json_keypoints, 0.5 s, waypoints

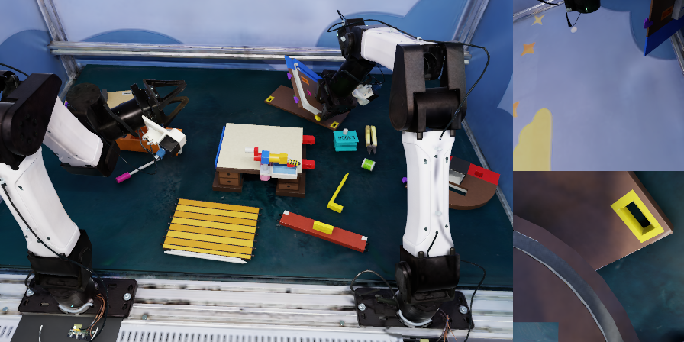R 488 -173 71, 22 34 -91, -92 -25 -32, 41. L 355 150 206, 55 -83 12, 36 10 -93, 56. Camera -296 -34 686, 67 3 -74, 4 -100 0
{"right": {"points": [461.4, -213.6, 181.0, 516.2, -165.2, 81.0, 459.9, -180.5, 61.7]}, "left": {"points": [290.0, 249.6, 191.5, 369.2, 153.9, 171.1, 341.7, 146.2, 241.2]}}

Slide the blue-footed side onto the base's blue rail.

{"right": {"points": [436.8, -162.1, 215.9, 473.6, -91.4, 125.6, 456.1, -96.1, 117.0]}, "left": {"points": [293.2, 248.3, 191.1, 371.5, 151.8, 171.1, 343.5, 144.4, 241.1]}}
